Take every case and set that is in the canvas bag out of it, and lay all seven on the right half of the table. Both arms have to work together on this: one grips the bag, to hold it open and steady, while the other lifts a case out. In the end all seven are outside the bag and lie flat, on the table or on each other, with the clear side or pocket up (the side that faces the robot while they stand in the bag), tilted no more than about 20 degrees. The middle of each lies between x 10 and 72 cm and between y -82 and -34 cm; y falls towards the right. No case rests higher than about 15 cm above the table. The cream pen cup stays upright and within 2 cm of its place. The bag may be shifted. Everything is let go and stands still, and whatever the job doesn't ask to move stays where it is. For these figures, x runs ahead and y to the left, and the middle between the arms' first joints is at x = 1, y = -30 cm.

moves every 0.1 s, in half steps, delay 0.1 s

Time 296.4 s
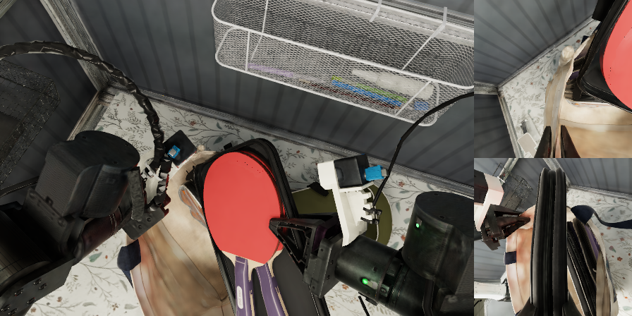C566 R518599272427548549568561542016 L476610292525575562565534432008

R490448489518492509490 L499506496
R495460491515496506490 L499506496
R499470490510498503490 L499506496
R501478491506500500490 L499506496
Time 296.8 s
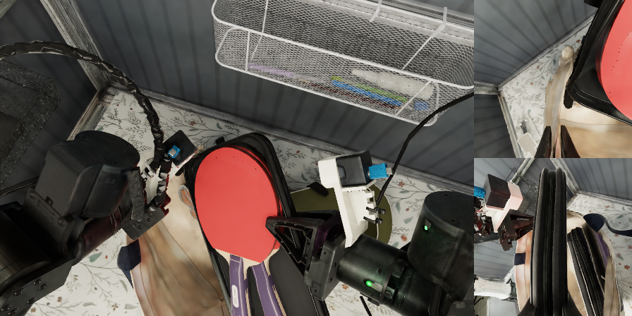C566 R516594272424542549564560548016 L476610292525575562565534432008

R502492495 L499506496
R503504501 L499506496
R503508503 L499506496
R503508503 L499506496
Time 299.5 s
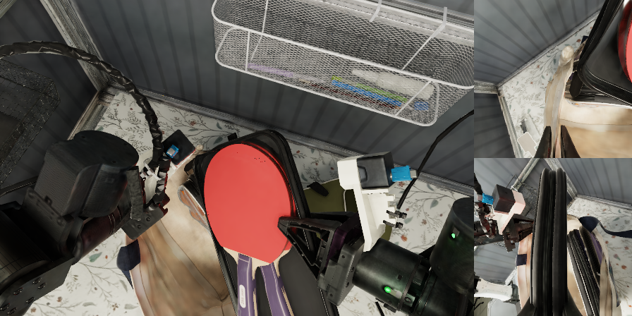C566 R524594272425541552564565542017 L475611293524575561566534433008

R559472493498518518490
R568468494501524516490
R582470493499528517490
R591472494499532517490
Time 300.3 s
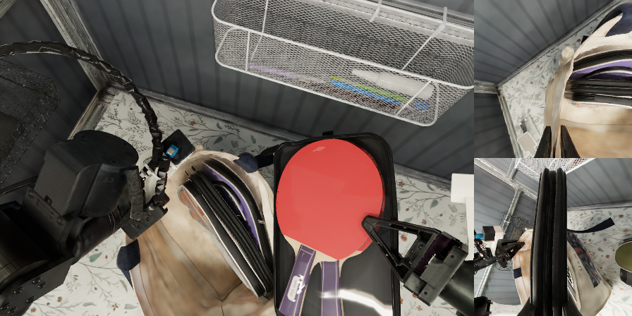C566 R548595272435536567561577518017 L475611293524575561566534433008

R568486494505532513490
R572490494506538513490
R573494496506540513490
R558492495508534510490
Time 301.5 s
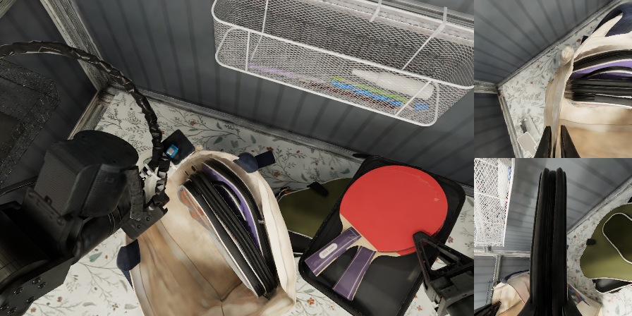C566 R576621272481536591539588473016 L475611293524575561566534433008

R515514526531564511490
R518510528533566510490
R520510529537568511490
R523514530537568511490
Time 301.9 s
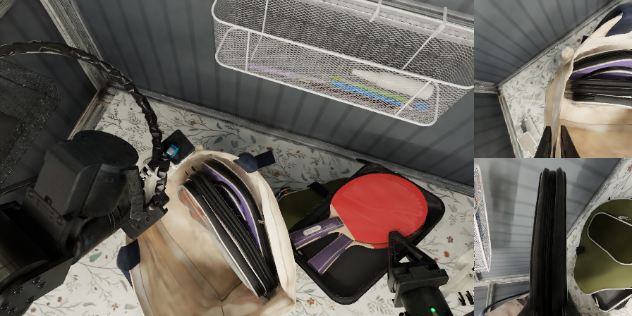C566 R573633275502534594528590467016 L475611293524575561566534433008

R528500526535556509490
R528514520531554511490
R525518517533556510490
R522510514532552508490
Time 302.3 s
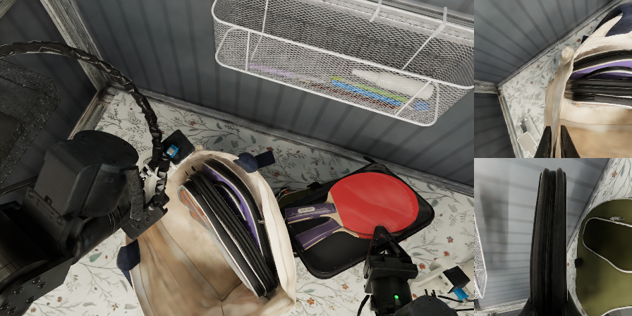C566 R573642279521530593518593467016 L475611293524575561566534433008

R512524511530548509490
R515532506530546509490
R517538507532548508490
R519520500530540507490
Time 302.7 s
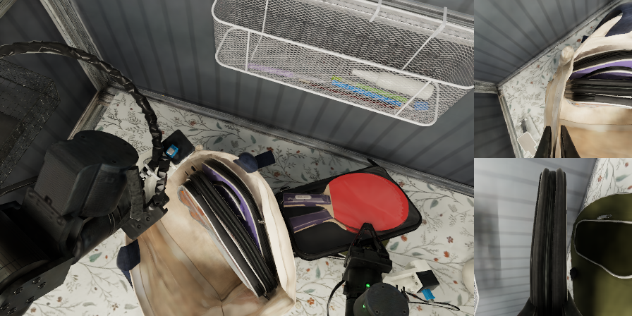C566 R571654282534527590510594468016 L475611293524575561566534433008

R521514493527532506490
R522502490528526503490
R523502492528524503490
R516508492524520502490
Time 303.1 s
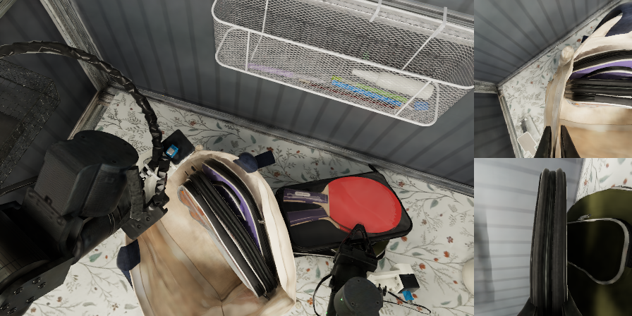C566 R572661283541524588506596471016 L475611293524575561566534433008

R513506489520518502490
R511500488519516500490
R510502486515514501490
R510506486515514499490
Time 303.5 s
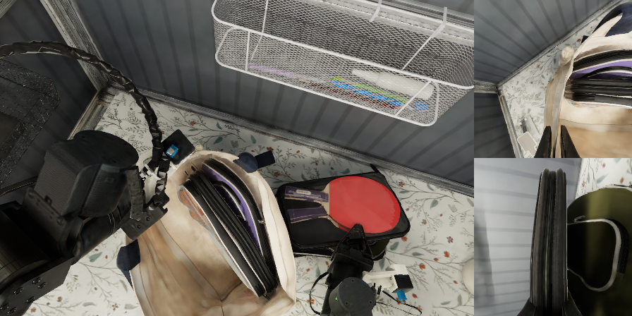C566 R572664283542521588505596474016 L475611293524575561566534433008

R511510483513514500490
R511512483511514501490
R511516482509514501490
R511516482506512500490
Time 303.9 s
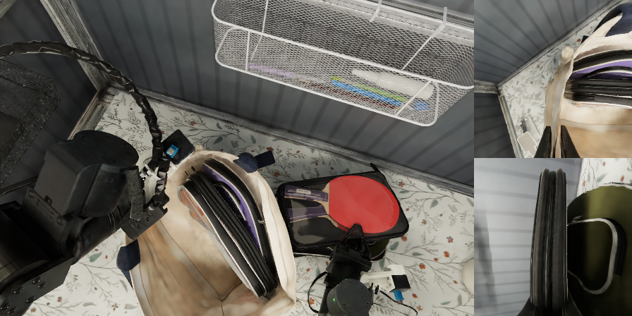C566 R572665284543519588505597477016 L475611293524575561566534433008

R511514482506512500490
R511512482504512501490
R511512482504512501490
R510510480503512501490
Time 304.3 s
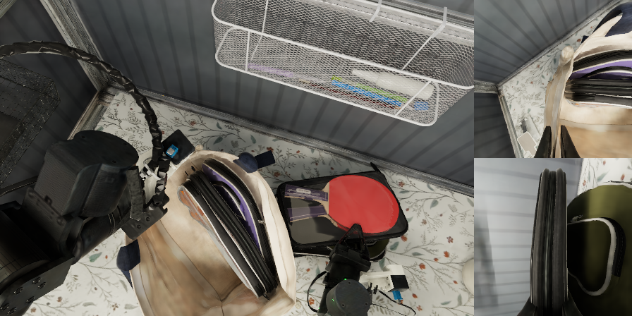C566 R572666284543518589505597478017 L475611293524575561566534433008

R510510480502512499490
R511510482502512499490
R511508488500510500490
R510508492500508500490
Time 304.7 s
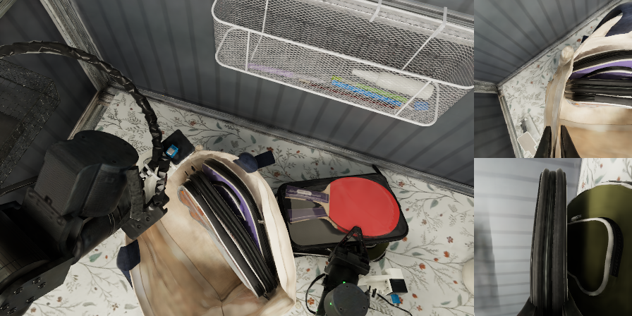C566 R572666282545516588504598480017 L475611293524575561566534433008

R510506492497506499490
R509506495
R505506496
R502504499
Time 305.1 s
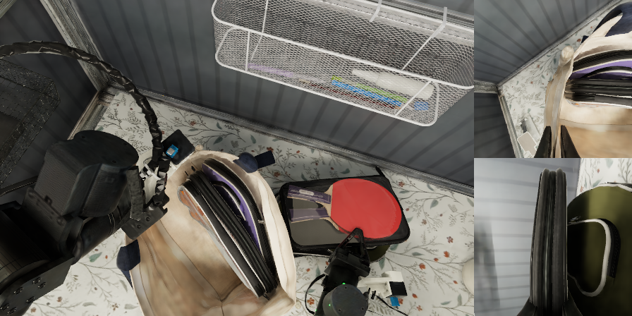C566 R573666281547516587503598481017 L475611293524575561566534433008

R500504500
R500504500
R498504501
R498504501
R498504501
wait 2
R498504501
hold
R498504501498498501526
R498504501498498501526
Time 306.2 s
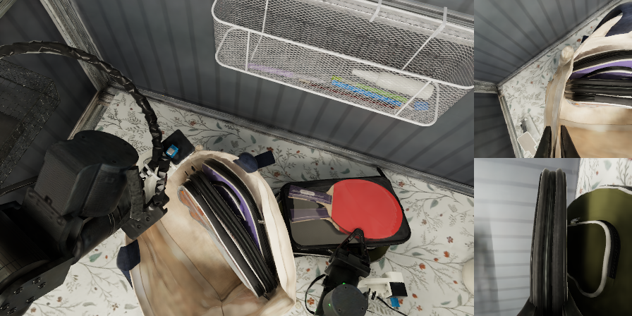C566 R573666281548516586504598480021 L475611293524575561566534433008

R498502501498498501521
hold
hold
hold
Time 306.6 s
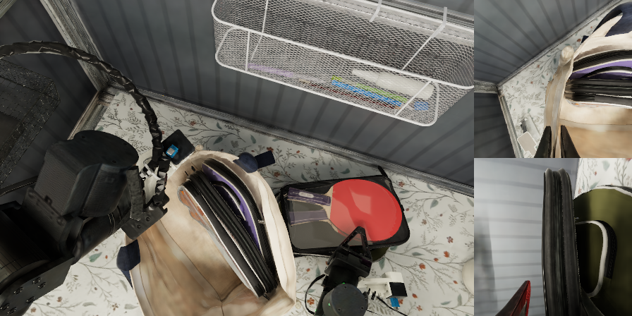C566 R573667281548517586504598479042 L475611293524575561566534433008

R483496476487498498500
R470496449472498497500
R463476428465500495500
R456460422462500494500
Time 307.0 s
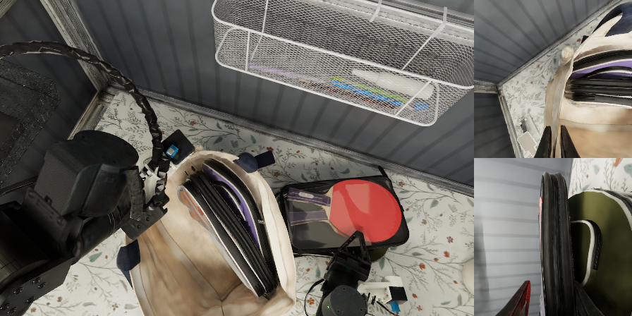C566 R570666276547525585505595469042 L475611293524575561566534433008

R462428437471496489500
R469412447476492485500
R473424458474484473500
R468436469471476464500
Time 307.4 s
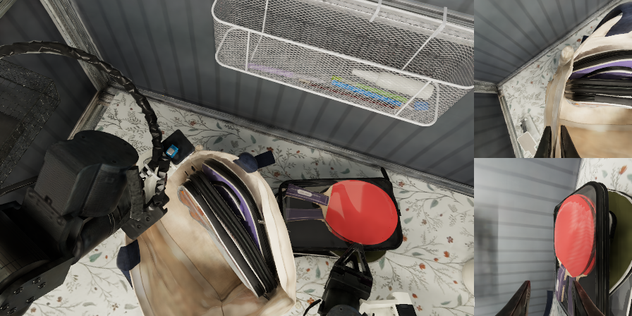C566 R564651269545527585509593465042 L475611293524575561566534433008

R461446479471470457500
R455450486473464457500
R452452489474462456500
R449450492476460455500
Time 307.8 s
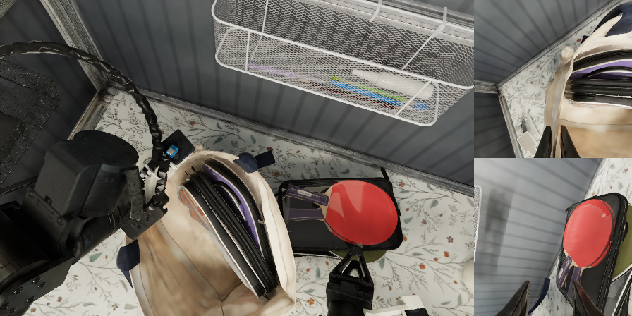C566 R559639266538528588533585459042 L475611293524575561566534433008

R444452492478458455500
R442452492480458454500
R442456492482458453500
R441456493483458455500
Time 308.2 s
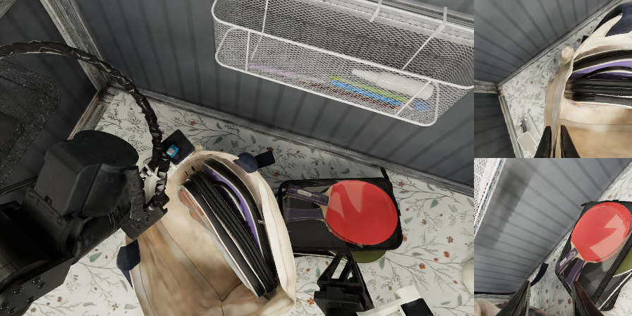C566 R551632265527529592557572461042 L475611293524575561566534433008

R440458491485458455500
R440458491485458455500
R439460489486458454500
R439460489486458454500
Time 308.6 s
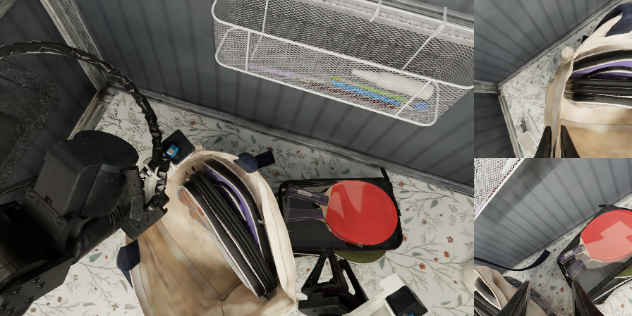C566 R543625265516530594577555469042 L475611293524575561566534433008

R439462487486458454500
R439462487489460455500
R440464486489460455500
R440466485489458455500
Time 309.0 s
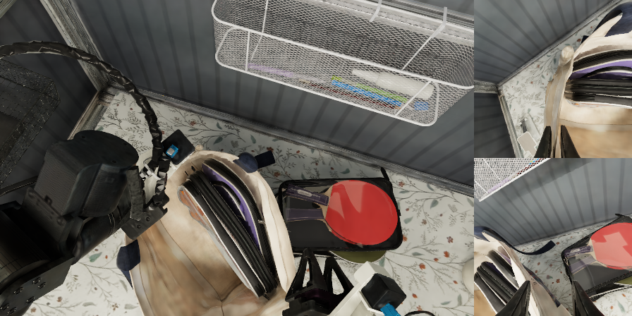C566 R535620264505533594592536483042 L475611293524575561566534433008

R440468486489458455500
R440472486489458455500
R439480487488458453500
R437490488486458454500
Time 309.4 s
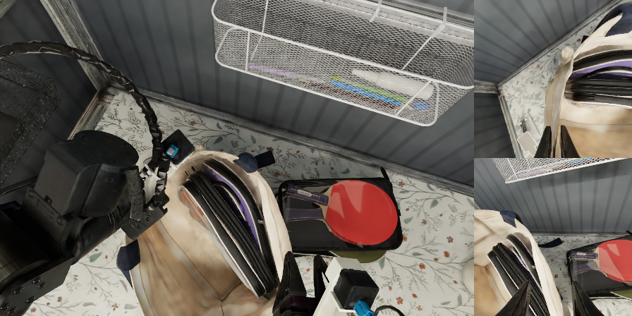C566 R527612263494534594599516500042 L475611293524575561566534433008

R437500490486458452500
R438506492484458453500
R440508491486458452500
R438508492486458454500
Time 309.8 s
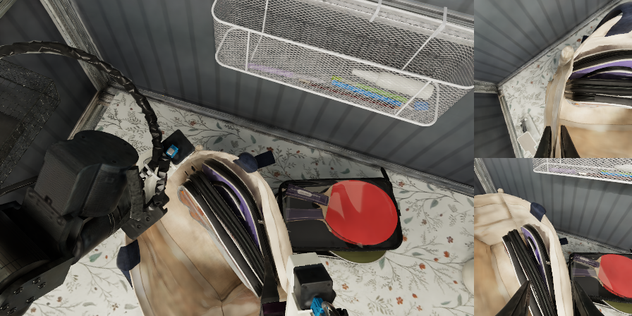C566 R519608262485540590598495518042 L475611293524575561566534433008

R437514490486458454500
R438520492486458454500
R437542496487458456500
R436564503487460456500
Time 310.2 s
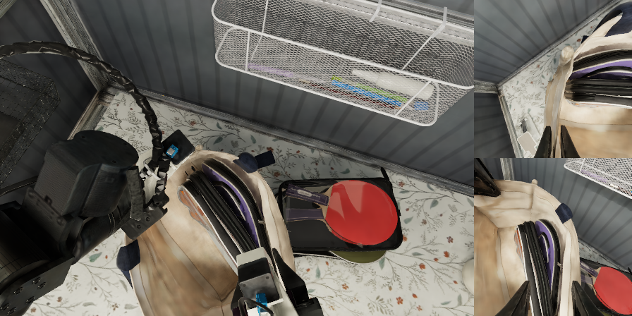C566 R510607262478547586590476536042 L475611293524575561566534433008

R446586510489470468500
R456592515491480480500
R470586517495488491500
R477560514499492496500
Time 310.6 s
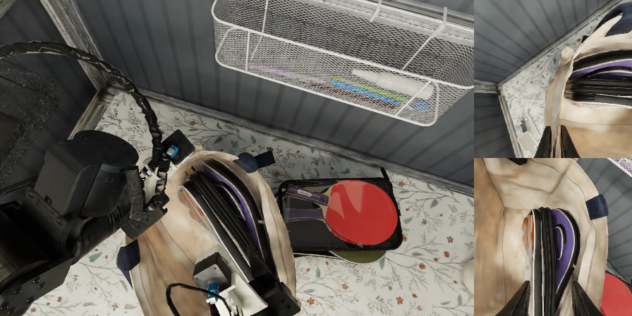C566 R505620263476555580582466547042 L475611293524575561566534433008

R476548517500494500500
R476540517503494503500
R477542514
R479546512
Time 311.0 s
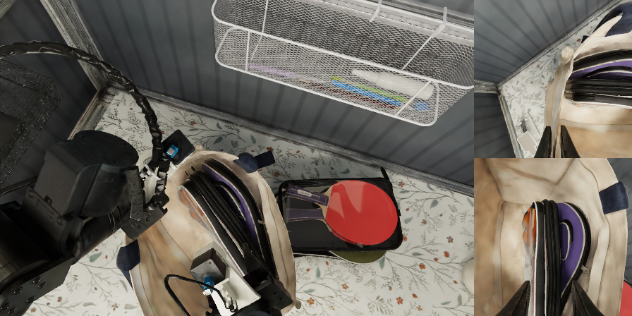C566 R504624265476554581581465547042 L475611293524575561566534433008

R479540512
R479534512
R480534509
R481536506
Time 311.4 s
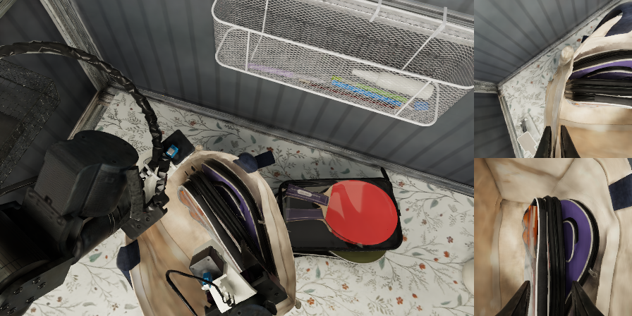C566 R503628266476553581581465547042 L475611293524575561566534433008

R480538505
R482536504
R484530501
R484526501
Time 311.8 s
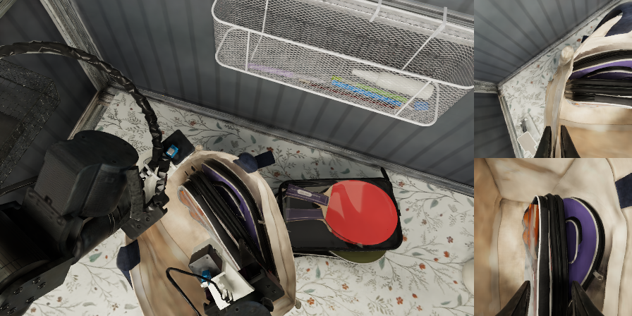C566 R503631267476553581581465547042 L475611293524575561566534433008

R485522501
R485522501496496499500
R485524499496496499500
R487522498496496499500
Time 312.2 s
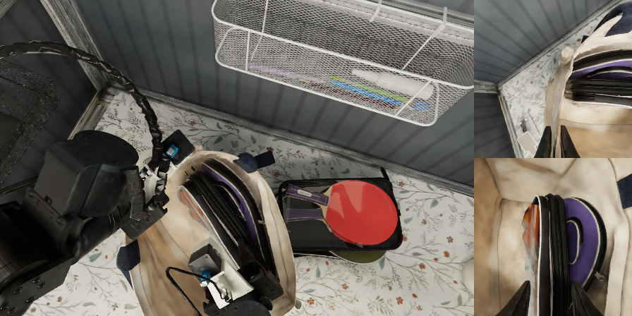C566 R502632268475553581581465547042 L475611293524575561566534433008

R491512499
R497504499
hold
hold
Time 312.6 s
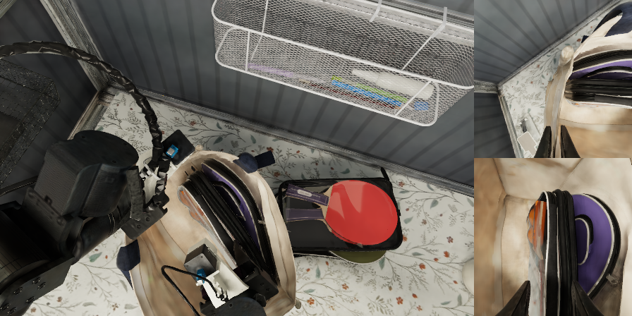C566 R501633267474554580580466549042 L475611293524575561566534433008

hold
hold
R492506520497502497500
R479512539492502496500
R471514556490502495500
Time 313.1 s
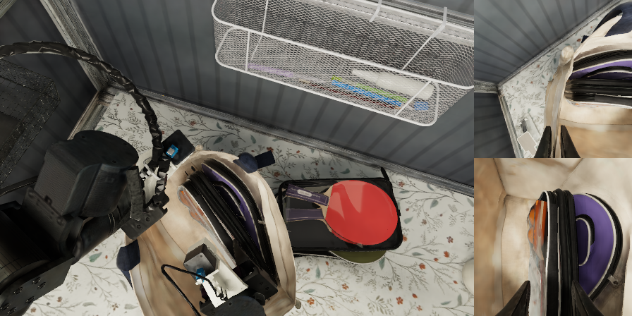C566 R499635270475555579580466549042 L475611293524575561566534433008

R469512557487502494500
R474512543489502493500
R481516532490504495500
R489524517492504496500
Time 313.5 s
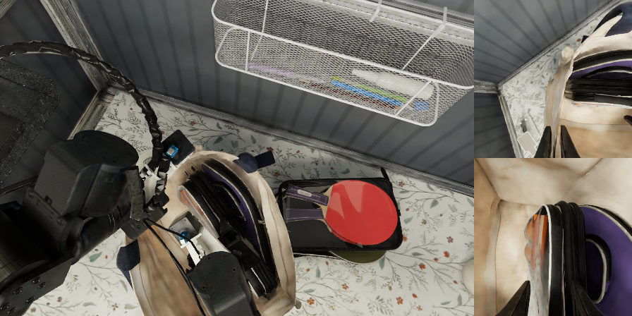C566 R494638279476559577579466551042 L475611293524575561566534433008

R494530513494504496500
R499530498495504498500
R504534488495504498500 L503498497
R507538477495502498500 L503498497
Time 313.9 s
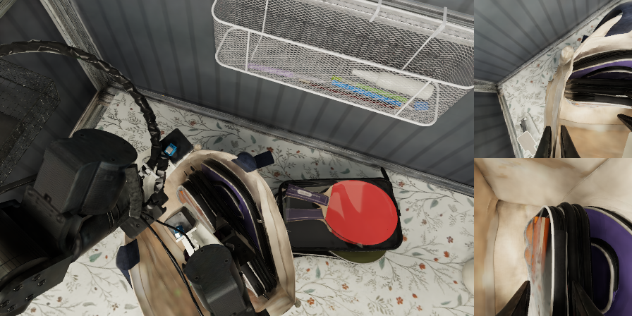C566 R493639280477558578579465550042 L474611293524576561566533433008

R512540466493502498500 L504496499
R515544457489502498500 L504496499
R519550449484502495500 L504496499
R519554445481502494500 L504496499
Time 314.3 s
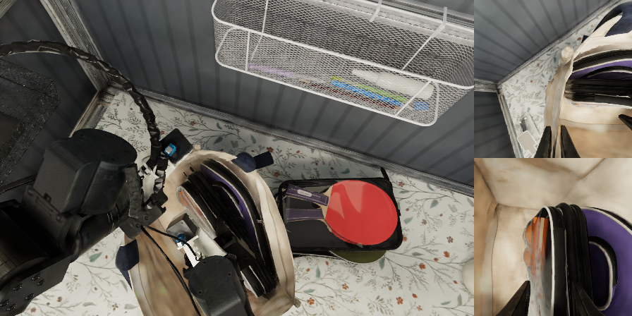C566 R493639278475553581580465548042 L474611293524576561566533433008

R519558443480502492500 L504496499
R518562441480502492500 L502496499
R518562441480502492500 L502496499
R515562451478500497500 L503496501
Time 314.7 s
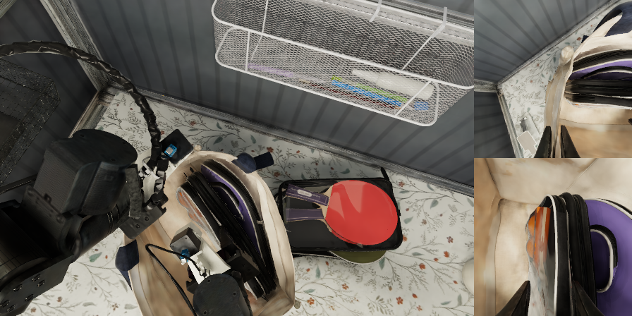C566 R495641273476552582581464547042 L474611293524576561566533432008

R510560461475496500500
R499546479477492508500
R494532489479490513500
R490528495480488515500
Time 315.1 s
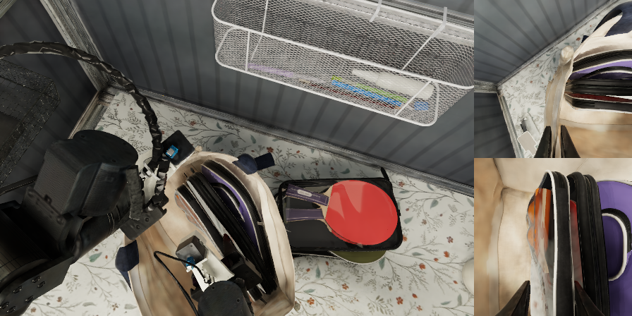C566 R496645272473555579581468550042 L475611292524576561565534432008

R489528493483490512500
R487526498483490512500
R486524503484492514500
R484522508484490516500
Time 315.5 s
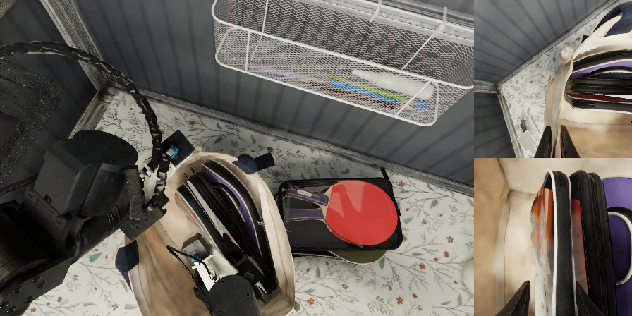C566 R495646272467556576581475553042 L475611292524576561565534432008

R482518510486490515500
R485512505489492512500
R488508502492494509500
R492504501494496506500
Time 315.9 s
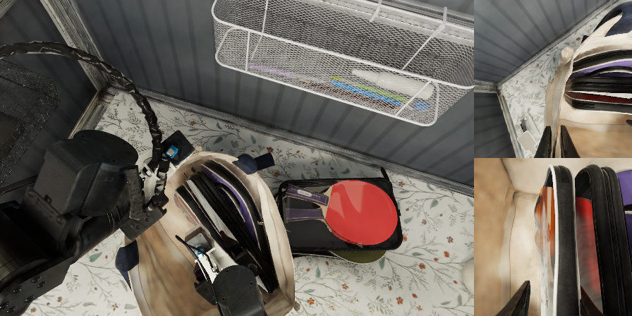C566 R494647273463557573580480556042 L475611292524576561565534432008

R494504500493496504500
R494504502495498504500
R494504502495498504500
R496504501
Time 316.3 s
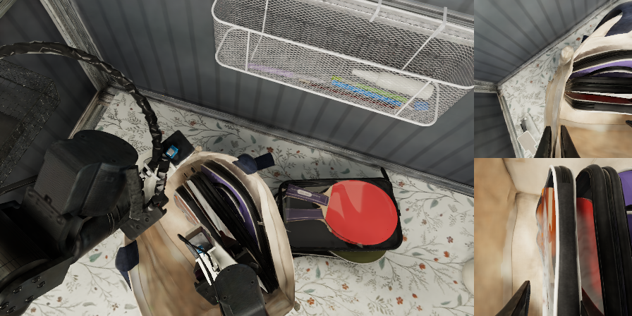C566 R494647273461557572580482557042 L475611292524576561565534432008

R497504499
hold
hold
hold
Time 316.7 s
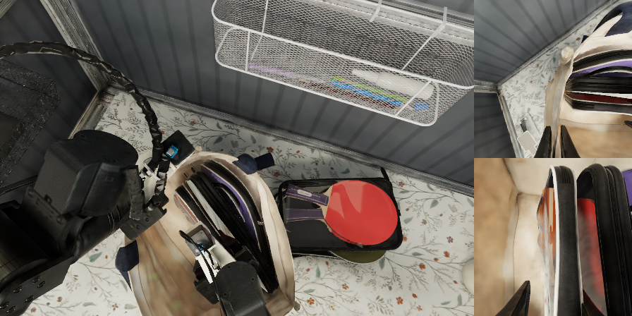C566 R493648273460557571580484558042 L475611292524576561565534432008

hold
R502502499499500498460
R502502499499500498460
R499504498499500498478
